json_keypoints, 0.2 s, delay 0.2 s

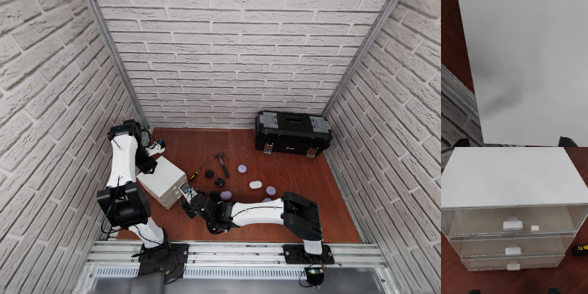R 195 222 134, 58 69 -44, 76 -64 0, 44. L 303 401 200, 7 4 -100, -64 -77 -8, 60. Camera -121 81 877, 63 -1 -78, 0 -100 2
{"right": {"points": [125.7, 139.3, 187.3, 170.7, 242.4, 134.5, 219.5, 201.2, 134.4]}, "left": {"points": [294.3, 395.8, 319.6, 277.3, 370.3, 196.8, 328.6, 431.8, 203.2]}}

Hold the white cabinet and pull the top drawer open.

{"right": {"points": [123.5, 142.1, 185.3, 169.4, 244.5, 132.1, 218.2, 202.6, 132.5]}, "left": {"points": [299.4, 397.2, 316.5, 282.4, 368.9, 194.4, 335.3, 429.1, 199.4]}}
